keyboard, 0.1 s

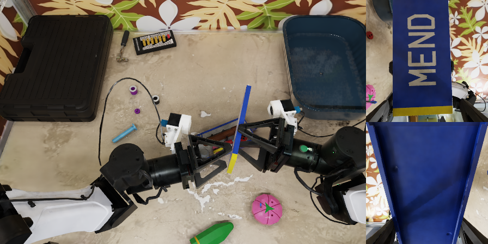R 99 519 237, -96 0 29, 0 100 0, 81. L 58 515 197, 98 0 22, 0 -100 -1, 92. Camera 703, -3 88 48, 100 4 0

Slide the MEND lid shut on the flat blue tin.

R> x7 L> d3
